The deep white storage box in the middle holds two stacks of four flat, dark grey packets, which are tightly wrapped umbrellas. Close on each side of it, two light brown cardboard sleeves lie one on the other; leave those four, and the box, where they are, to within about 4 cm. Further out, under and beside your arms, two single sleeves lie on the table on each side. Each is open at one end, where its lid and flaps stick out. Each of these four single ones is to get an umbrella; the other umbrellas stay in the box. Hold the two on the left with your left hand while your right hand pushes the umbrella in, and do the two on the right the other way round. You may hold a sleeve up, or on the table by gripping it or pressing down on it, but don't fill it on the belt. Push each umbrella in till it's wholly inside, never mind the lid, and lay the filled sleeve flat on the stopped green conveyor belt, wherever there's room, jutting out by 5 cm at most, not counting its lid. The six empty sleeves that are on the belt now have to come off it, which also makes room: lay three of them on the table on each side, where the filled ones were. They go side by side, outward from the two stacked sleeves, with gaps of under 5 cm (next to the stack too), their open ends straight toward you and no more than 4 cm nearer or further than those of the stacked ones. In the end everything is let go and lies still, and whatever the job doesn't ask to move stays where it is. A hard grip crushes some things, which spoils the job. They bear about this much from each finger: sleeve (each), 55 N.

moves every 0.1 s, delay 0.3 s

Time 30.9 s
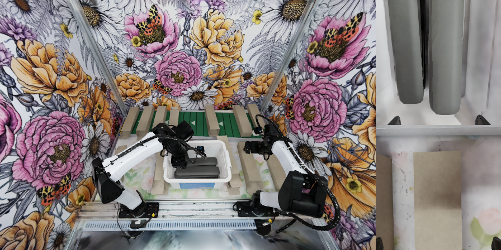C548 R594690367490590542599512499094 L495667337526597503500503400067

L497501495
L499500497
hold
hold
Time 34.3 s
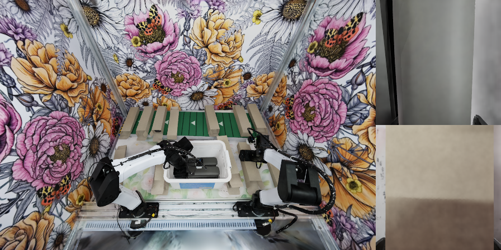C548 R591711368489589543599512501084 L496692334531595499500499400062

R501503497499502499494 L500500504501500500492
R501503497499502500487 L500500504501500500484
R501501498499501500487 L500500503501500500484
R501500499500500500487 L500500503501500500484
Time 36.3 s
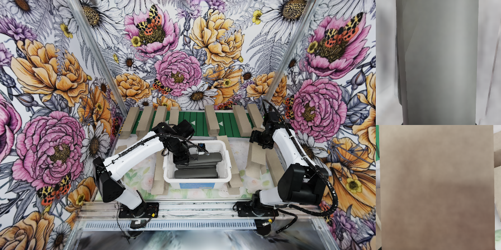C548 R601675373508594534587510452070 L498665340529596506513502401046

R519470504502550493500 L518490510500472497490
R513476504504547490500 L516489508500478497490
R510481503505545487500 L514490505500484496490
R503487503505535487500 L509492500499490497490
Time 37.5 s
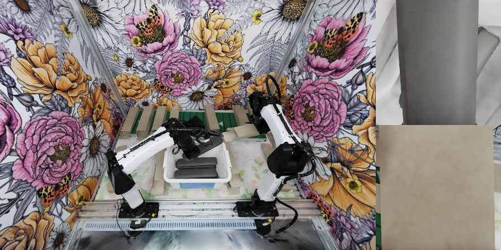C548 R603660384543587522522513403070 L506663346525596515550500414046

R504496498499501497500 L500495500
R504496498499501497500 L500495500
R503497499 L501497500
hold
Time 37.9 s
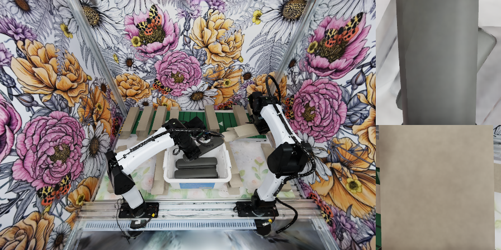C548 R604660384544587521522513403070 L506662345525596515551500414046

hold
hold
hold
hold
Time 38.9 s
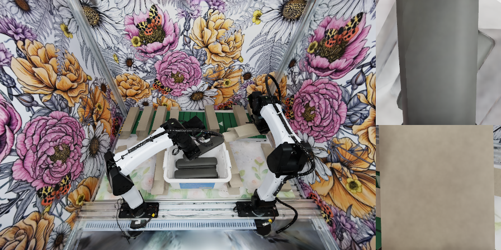C548 R602659384546586521523511403070 L507661345527595516550500414046

R471500503500490500500 L498502500
R471500502500490500500 L498502500
R471500501500490500500 L498502500
R471500500500491500500 L498502500
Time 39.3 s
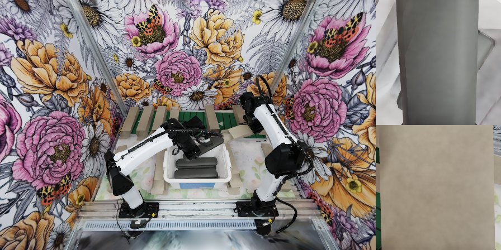C548 R592659385543586526534511407070 L507661345527595516550500414046

R471500500500491500500 L498502499
R472500499500491501500 L498502499
R473500498500491500500 L499502499
R480501498500493500500 L499502499
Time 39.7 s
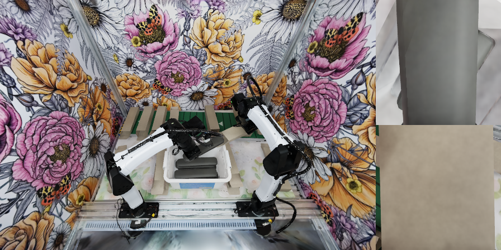C548 R582659386540586531544511411070 L507661345527595516550500413046

R485501498500495500500
R493500499
R498500500
hold
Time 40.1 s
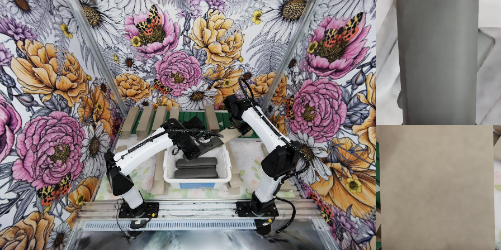C548 R574659385537586534552511415070 L506661344526595515550500413046

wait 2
R500504500499500502500 L507501504
R500509500498500504500 L514502509501500501490
R500512501498500505500 L523504514
R499516499497499505500 L529503518
R498519498496499506500 L532503518502500500490
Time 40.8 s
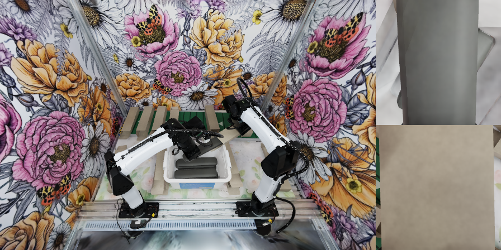C548 R573659385537586535552511416070 L507662345525596515550500413046

R498519498496499507500 L533503518
R499517499497499507500 L533503518502499500490
R499516499497499507500 L531503517501499501490
R499515498497499507500 L530503517
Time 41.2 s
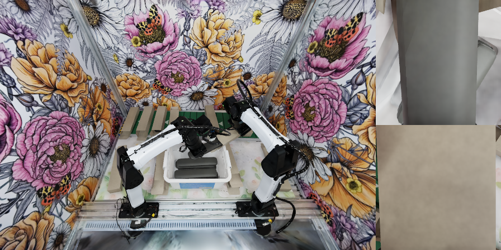C548 R574663385536588532551510415070 L516665350524596514549501413046

R499515497497499506500 L528503516
R499513497498499505500 L524503513
R500510496498499503500 L522501511
R500506496499498502500 L517499508501499499490
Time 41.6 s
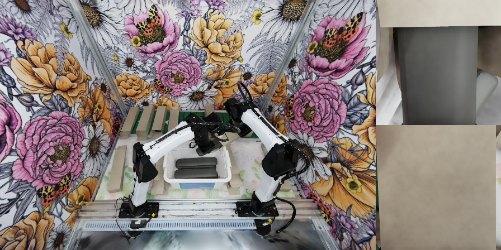C548 R575667385533590529549510414070 L526667356523596515548502412046

R499503497 L514498506
R499502497 L507497503501498499528
R499502496 L505497501501498499528
R499502496 L502499500500498500519
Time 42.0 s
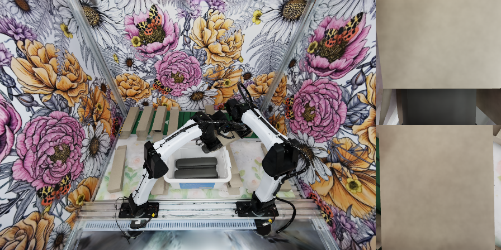C548 R575669385532590528549510413070 L532668360524596515548502412046

R499502496
R500502496 L513486507508499484500
R499502496 L524473513516499469500
R498505497497498505500 L512461506522500459500
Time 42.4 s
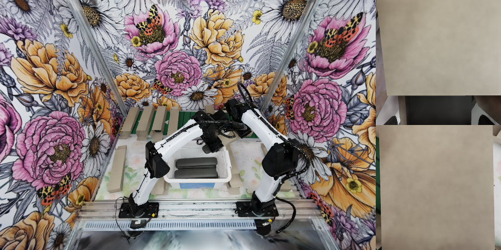C548 R575669385532590529549510414070 L533667361525595516548502412073

R496509497496498508500 L505442503527500451500
R496511497494498510500 L494436496528500448500
R496513497493499510500 L488438495527500448500
R496513497493499510500 L483451493524500453500
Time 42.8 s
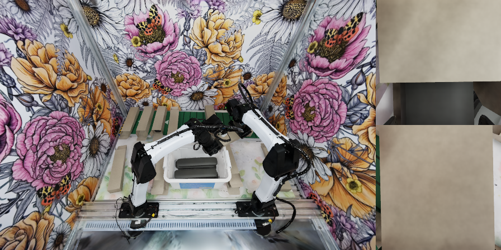C548 R575670385529591529550511414070 L530668358544586527548503412073

R496513498493499510500 L480462490522500457500
R498511499494500507500 L481481489516500469492
R498509500496500504500 L480495490511499479492
R498507500497500503500 L490492497507499486484
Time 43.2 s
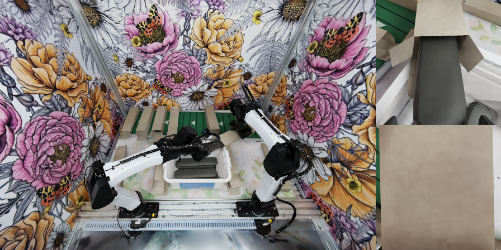C548 R576672385521595524549512414070 L519660352572554543550502413073

R497505500498500502500 L497489501505500490484
R498504500 L503485504504500492484
R498504501 L502487503503500493484
R498504501 L501491502502500495484
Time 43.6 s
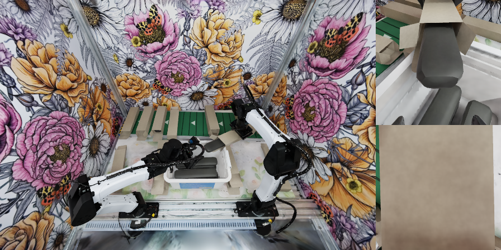C548 R576673384518596522549511414070 L514662348578542546550502414053

R498503501 L501492502501500495484
R499503501 L500494501501500496484
L500496501500500497484
L500497500500500499486
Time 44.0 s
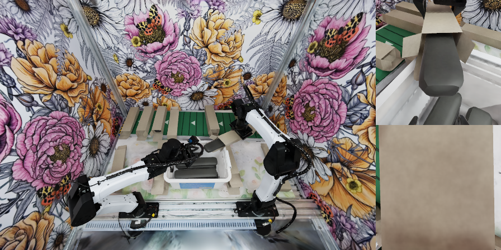C548 R575674384517596522549511414070 L515660349580538547550502414030

L500499500500500500489
L500500500500500500491
L500500500500500500494
hold
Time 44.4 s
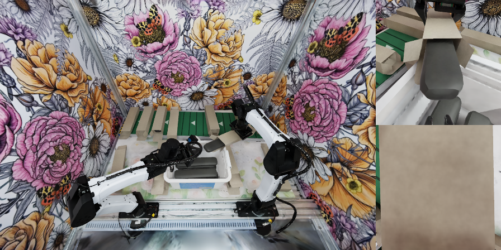C548 R575674384517596521549511413070 L515659349580536547550501414006

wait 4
L503499502501499500500
L507498504501498499500
L511499505
L514500506501497499500
L516499506
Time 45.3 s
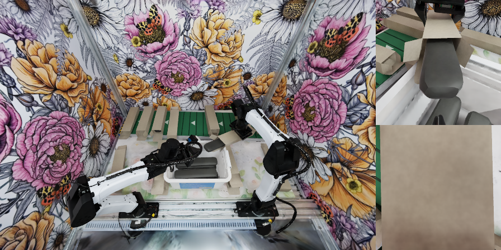C548 R575675384517596521549510413070 L515659349581535547550501414000

L517495507
R499498500 L519493510502499499500
R498498500 L522492511
R497498500500499500500 L526495513501500500500
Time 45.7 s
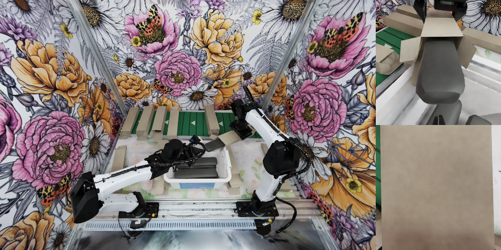C548 R575675384517596520549510413070 L518662351580537548552500414000

R496498500 L529498514500500502500
R494498500 L532501517499500503500
R493499499501498500500 L533504517498500504500
R491499499501497500500 L533506517498500505500
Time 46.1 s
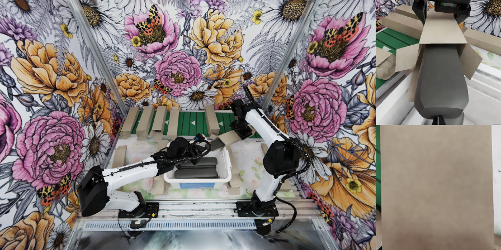C548 R575675384517596520548510413070 L523662354579537548552501414000

R490499499500497501500 L532507516497500505500
R489499498500496501500 L530508514497500505500
R488499497500496501500 L528509513497500505500
R489499498500496502500 L525507511498500505500
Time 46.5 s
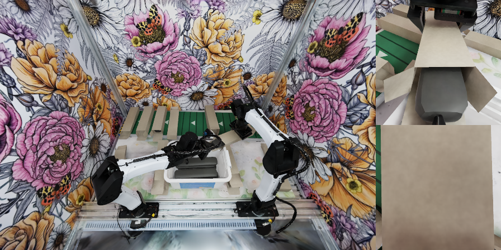C548 R575675385518596521549509413070 L534662361579540547551500414000

R489499497500496502500 L524505510499500504500
R490499497500497502500 L519504507499500503500
R491499497500497502500 L516505505
R491499497500497502500 L511506502
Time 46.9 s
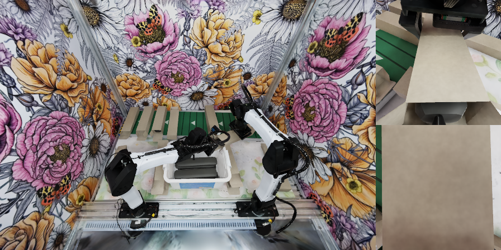C548 R575675385519596521549510414070 L541664366577543546551500414000

R491499496499497503500 L509506500
R491499496499497503500 L508505500
R491499496499497503500 L508505500
R492499496499498503500 L508505500
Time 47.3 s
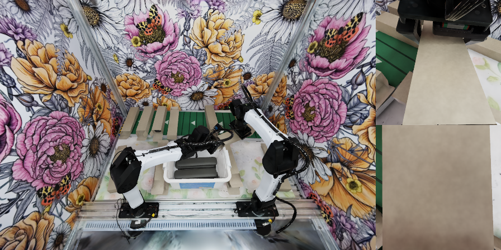C548 R575675385519596522549510414070 L543664367577544546551500414000

R492499496499498503500 L508505500
R492500496499498503500 L508505500
R492500495499498503500 L508505499
R491500495499498503500 L508505499
R491500495498498503500 L508504499
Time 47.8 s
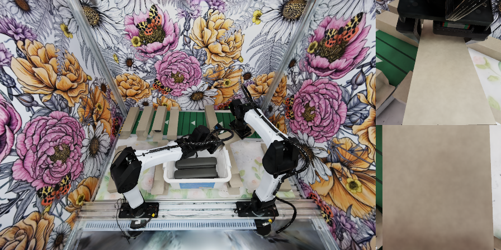C548 R575674386520595522549510414070 L543664367576545546552500414000

R492500495498498503500 L508504499
R492500495498497503500 L497505492499501502500
R492500495498497503500 L486506486498501504500
R492500494498498503500 L470506475496502506500
R493500495498498503500 L455505466495503508500
R505493495497500501500 L443505461492507514540
R517486497497501498500 L437505460489512519540
R519476505498497497500 L432516464485518528540
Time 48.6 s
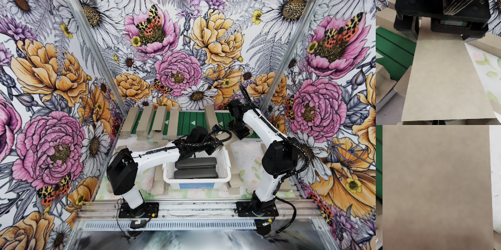C548 R570675384515597521553510416070 L537664363575548545552500414000

R521472513500494497500 L427529465480523537527
R521477527501485497500 L428532468480527542520
R520484536501477497500 L428532468480530544507
R519493549502468497500 L431533474484530546500
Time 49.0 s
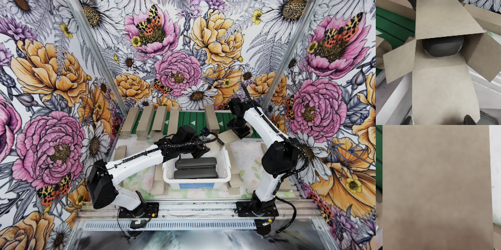C548 R571670384512597519554510416070 L521661356571561535545500410053

R519499557503462496500 L432532479487528546500
R518503564505459495500 L449525485492523536500
R517505568508458494500 L464517492496518526500
R513508574514459493500 L477510492497512516500
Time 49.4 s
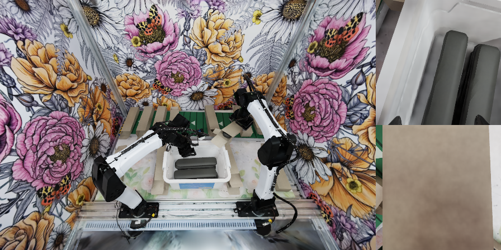C548 R574665395506597522570511430070 L504666354548587513525501403065

R511511577518460492500 L484506492497508510500
R507517578521464492500 L487504491497505507500
R503520581524467493500 L489503492497503505500
R500527574523473494500 L491502493497502504500
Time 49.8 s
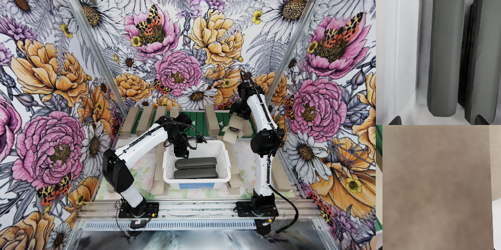C548 R577669418497595531594514468070 L496671353528596504508502400065

R497529570522478496500 L491502493497502504500
R498531559518485497500 L491502493497502504500
R500535550514490497500 L492502494497501504500
R504533538510496497500 L495501496498501502500
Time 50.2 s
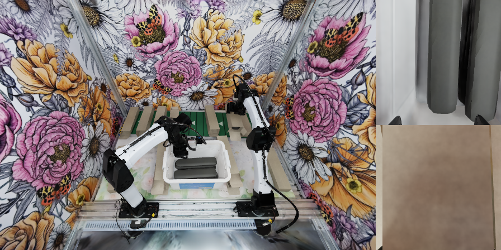C548 R575678434489590541599514496070 L495671353527596504507502400065

R508530529508499497500 L497500499
R511520521506502497500
R512511517506502497500
R512504517506502497500
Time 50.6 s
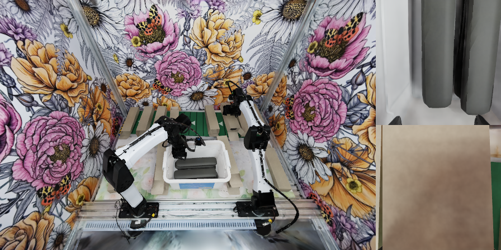C548 R572692445484588546599514508070 L493672351524597501505500400065

R512504516506502497500
R512503516506502497500
R512502516506503497500
R512502516506502497500
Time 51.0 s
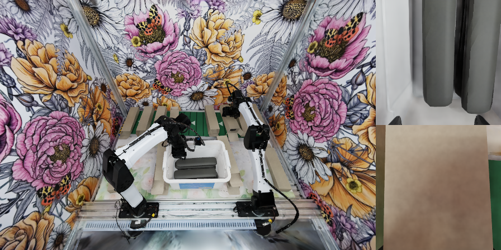C548 R572694445484588545599514508070 L493672352524597501505500400065

R512503516506502497500
R511501513505502497500
R508497510505502498500
R506494506504502499500
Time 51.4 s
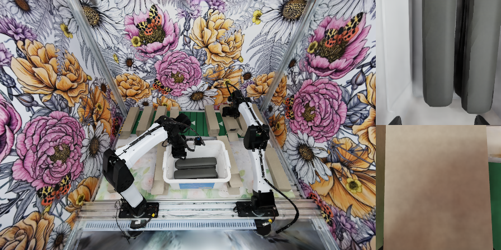C548 R572696446484587546599513508070 L493672352524597501505500400065

R505495503
R504497499
R502496498
R500494498
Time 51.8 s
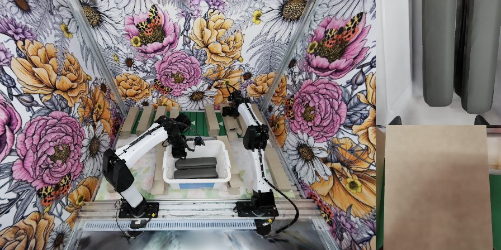C548 R573696449486585550599511508070 L493672352524597501505500400065

R499492498
R499492498
R499492499
R499490500
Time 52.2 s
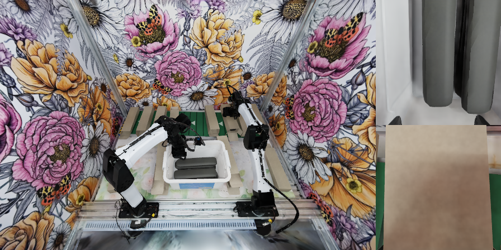C548 R574697449487586550599511507070 L493672352524597501505500400065

R499490500
R499491500
R499495500
hold
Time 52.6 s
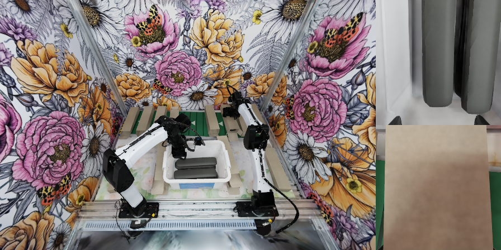C548 R574697449487586550599511507070 L493672352524597501505500400065

R499502499
R499503499
R499503499
R499502499
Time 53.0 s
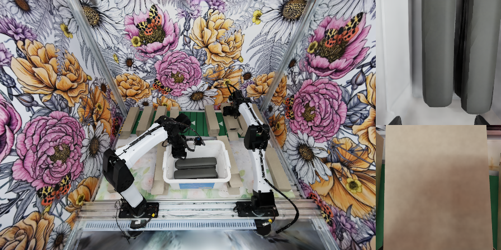C548 R574695449487585551599511507070 L493672351524597501505500400065

R500507504
R500511508501500500500
R499516511
R499527513
R500535511
R500543508497500500500
R500539504496500500500
R500534501496499500500
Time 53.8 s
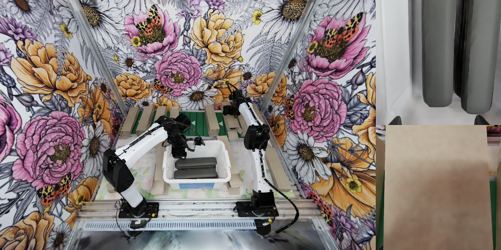C548 R574694451487584553599511507070 L493672351524597501505500400065

R500529501496499500516
R500527501497500500516
R500523502497500500511
R500524501497499500500
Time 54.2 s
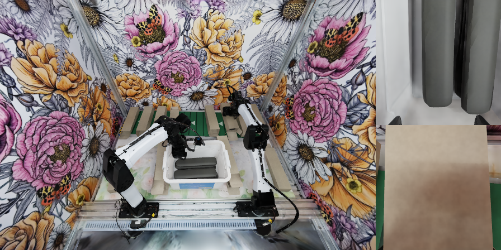C548 R574698451487584553599511507074 L493672351524597501505500400065

R501517494495499500500
R502510488493499500500
R503497485494499500500
R504482483495500500500
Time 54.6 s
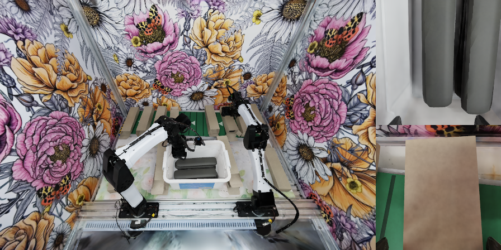C548 R574697452487583554599511507084 L493672351524597501505500400065

R508473484498500500510
R510468485501500499510
R519472477503500497506
R527483469502501495500
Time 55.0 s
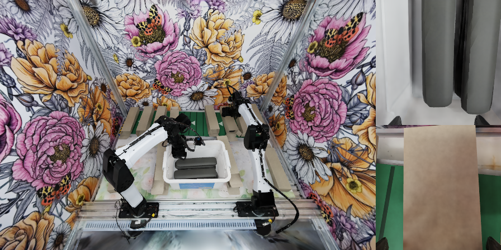C548 R575696449487585551599511507087 L493672351524597501505500400065

R535499454500501493500
R541506448500501491500
R542512438498501491500
R541512436497501490500
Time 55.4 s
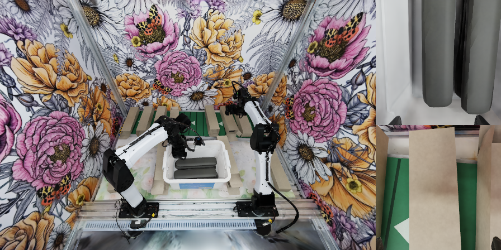C548 R581684438489584553599510505094 L493672351524597501505500400065

R540512436497500491500
R538513435496499491500
R538515433495499492500
R537516431494499492500
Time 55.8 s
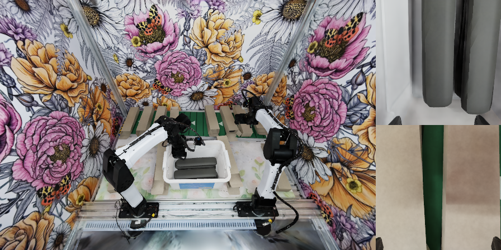C548 R594685414496587550600503501094 L493672351524597501505500400065

R535516429493498493500
R533517428492497494500
R532517427492497494500
R529519426490496495500
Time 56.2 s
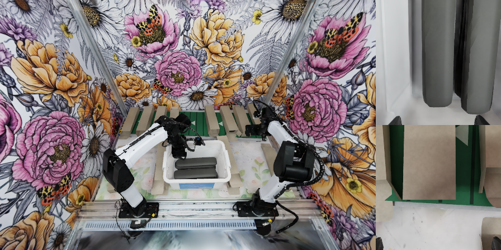C548 R607686391503588548600497498094 L493672351524597501505500400065

R525519428490495497500
R522518431491495498500
R518516444492496498500
R513514458493497498500
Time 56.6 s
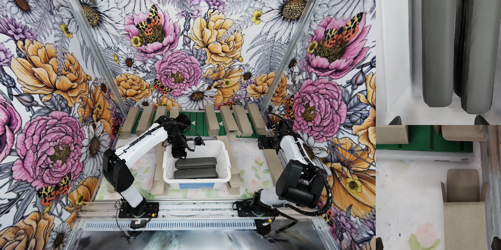C548 R620686368512588546599489494094 L493672351524597501505500400065

R504513477494496500500
R497515488494495502500
R493516494494495504500
R492516495494496505500
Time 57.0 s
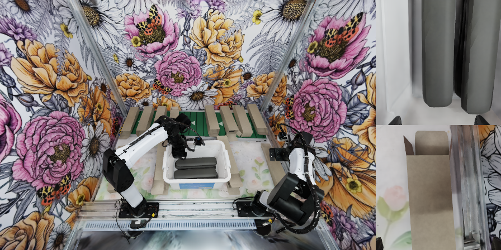C548 R628686354519588544598483490094 L493672351524597501505500400065

R492516495494496505500
R492515495494497505500
R493515495495498505500
R495511496496499504500
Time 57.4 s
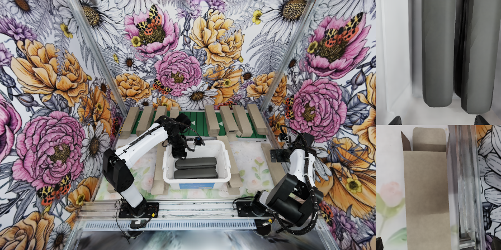C548 R628686353520588544598482493094 L493672351524597501505500400065

R497506498498499502500
hold
hold
hold
